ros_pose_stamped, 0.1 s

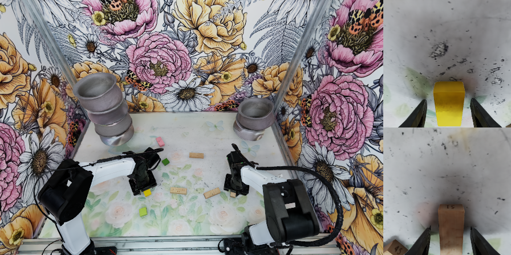R 236 -288 14, 15 -5 -99, -32 -95 0, 51. L 256 117 15, -1 0 -100, 42 -91 0, 56. Camera -121 -67 862, 66 -4 -75, -6 -100 0
right_pose: {position: {x: 0.2357, y: -0.2877, z: 0.0142}, orientation: {x: 0.983, y: -0.164, z: 0.078, w: 0.012}}
right_gripper: {position: 0.0508}
left_pose: {position: {x: 0.2557, y: 0.1166, z: 0.0150}, orientation: {x: -0.976, y: -0.216, z: 0.002, w: 0.001}}
left_gripper: {position: 0.0562}

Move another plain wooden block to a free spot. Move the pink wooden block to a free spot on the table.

right_pose: {position: {x: 0.2385, y: -0.2878, z: 0.0267}, orientation: {x: 0.983, y: -0.166, z: 0.084, w: 0.013}}
right_gripper: {position: 0.0505}
left_pose: {position: {x: 0.2587, y: 0.1155, z: 0.0284}, orientation: {x: -0.976, y: -0.216, z: -0.001, w: -0.002}}
left_gripper: {position: 0.0567}
